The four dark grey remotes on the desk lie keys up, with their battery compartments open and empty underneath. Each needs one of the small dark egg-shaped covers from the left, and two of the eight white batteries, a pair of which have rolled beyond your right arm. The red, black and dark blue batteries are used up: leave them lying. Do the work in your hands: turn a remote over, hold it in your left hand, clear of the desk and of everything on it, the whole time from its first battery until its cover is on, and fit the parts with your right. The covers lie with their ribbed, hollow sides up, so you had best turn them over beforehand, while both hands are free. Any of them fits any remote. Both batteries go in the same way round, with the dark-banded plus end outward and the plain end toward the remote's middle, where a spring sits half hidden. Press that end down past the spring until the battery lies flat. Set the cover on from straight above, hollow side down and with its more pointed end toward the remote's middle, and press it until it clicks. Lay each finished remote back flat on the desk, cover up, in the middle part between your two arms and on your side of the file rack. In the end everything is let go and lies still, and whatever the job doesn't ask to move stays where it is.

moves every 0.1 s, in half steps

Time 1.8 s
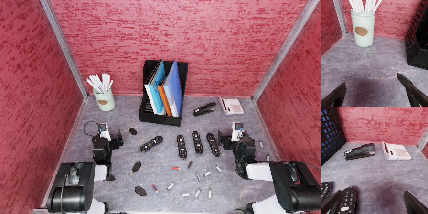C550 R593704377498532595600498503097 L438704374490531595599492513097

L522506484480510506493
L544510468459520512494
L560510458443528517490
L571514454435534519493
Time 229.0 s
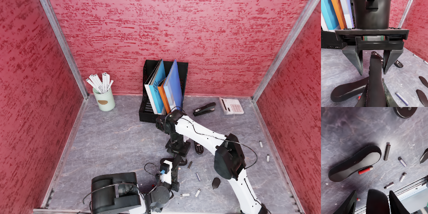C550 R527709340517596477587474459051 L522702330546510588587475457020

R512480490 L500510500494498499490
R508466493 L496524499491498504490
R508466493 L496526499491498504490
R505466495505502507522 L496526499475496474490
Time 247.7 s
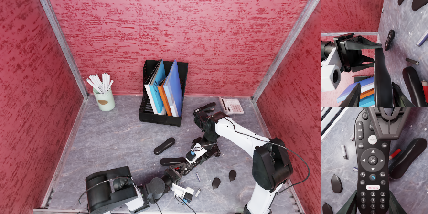C550 R546706337473592471434504575045 L531701328573512567491599492050

R477482501511500504490 L524508513
R479482502511500504490 L522512511
R481482502511500506490 L517512506
R483482504511502506490 L514512501
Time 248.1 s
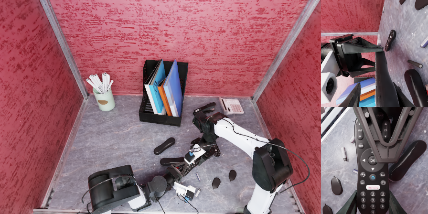C550 R545706336473592471434504575045 L533701329573512567492599492050

R485482505511500506490 L510510500500504502492
R484482507511500506490 L510510500500504502492
R484482507511500506490 L510510500500504502495
R484482507511500506490 L510504502
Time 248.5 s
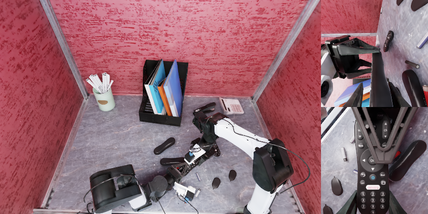C550 R545706336473592472435504576045 L534703329574513566490599491042

R484482507511500506490 L508498502
R487484505509500504490 L504498501
R493492505505500503490 L500500500502500500460
R497498503 L500500500502500500460
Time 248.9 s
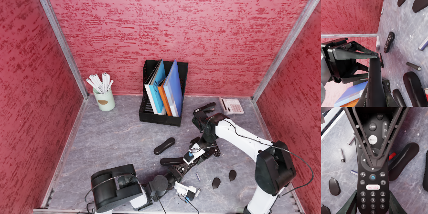C550 R543704337471593475434500575045 L534703329574512566491599492020

R499500504 L498498500502500500480
L498500500500500502480
L498500500500500502480
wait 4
R498500502500500500519
R498500502500500500519
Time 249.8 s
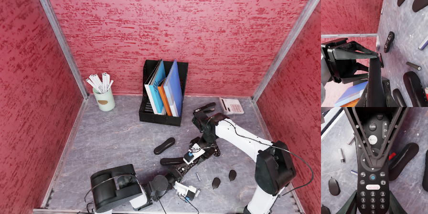C550 R543704337471592476434499575054 L534703329574513566490599491020

R500500502500500500518
L500494500
L500488500503500495490
L500488500503500495490
R521480517 L500488500503500495490
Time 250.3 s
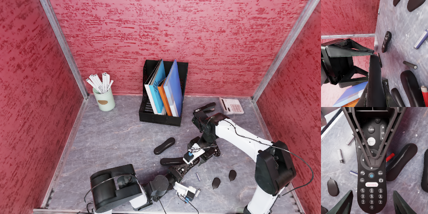C550 R543704337470592476434498575063 L534704329574515566488599491020

R542460533 L500490500501500494490
R566448553 L500492500
R586454557495498495500 L500494500
R567462522491498492500 L500498500466494468490
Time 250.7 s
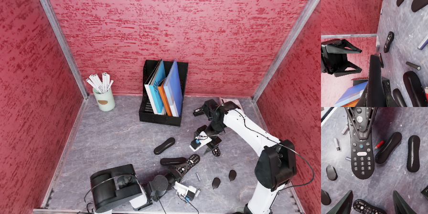C550 R551693349466592482438493578063 L534703329574513566491599491020

R539462488488500489500 L500502500433490441490
R511472449488504489500 L500502500405486416490
R496480434490508490500 L500502500390484403490
R490488424494512491500 L500504500381482397490
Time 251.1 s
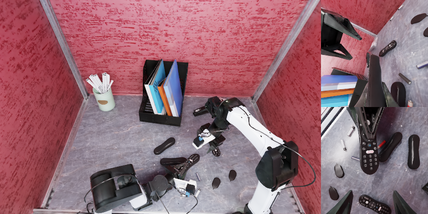C550 R551689345467592480440496580063 L534702329574512566528584454020

R488494424495516493500 L500506500377482394490
R486502432497520493500 L498508500375482394490
R482508441497522493500 L498508500375482394490
R479508444499522494500 L500506500375482394490
